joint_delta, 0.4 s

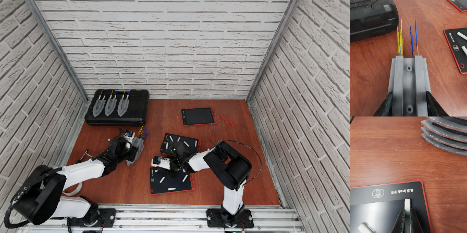R joints 42 105 40 13 -35 -36, 218 18 19, -1 76 -65, 100 1 -1, 5. L joints -25 78 28 9 -6 -4, 321 165 78, 71 -24 -66, -32 -95 0, 42. Camera -134 -58 910, 63 0 -78, 0 -100 1

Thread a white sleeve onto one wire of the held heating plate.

R500460517434504495495 L515453534419533528458
